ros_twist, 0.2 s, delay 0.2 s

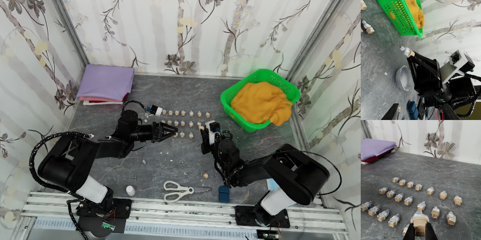R 309 -74 114, 87 44 -21, 45 -89 -3, 13. L 276 55 153, 21 -97 -16, -26 -21 94, 43. Camera -155 18 877, 56 1 -83, 5 -100 2

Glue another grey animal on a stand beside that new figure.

right_twist: {linear: {x: 0.014, y: 0.026, z: -0.106}, angular: {x: -0.13, y: 0.28, z: -0.49}}
right_gripper: {position: 0.007}
left_twist: {linear: {x: -0.051, y: 0.075, z: -0.046}, angular: {x: 0.58, y: -0.38, z: 0.03}}
left_gripper: {position: 0.043}
